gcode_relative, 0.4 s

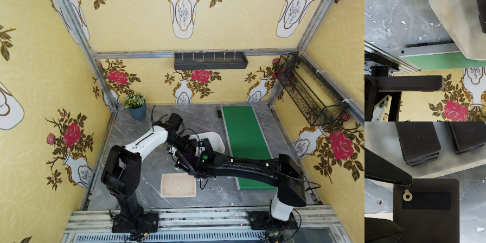R 216 9 130, 49 -5 -87, -8 -100 1, 47. L 264 29 162, -20 -73 -66, 96 -28 2, 20. Camera -119 85 871, 64 0 -77, -2 -100 -2

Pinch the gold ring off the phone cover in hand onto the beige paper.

T1 G91 G1 X-0.7 Y-1.2 Z1.0 A0.0 B-0.2 C-0.2 S3.4
T2 G91 G1 X0.0 Y0.3 Z0.1 A-0.2 B-0.1 C0.1 S19.9
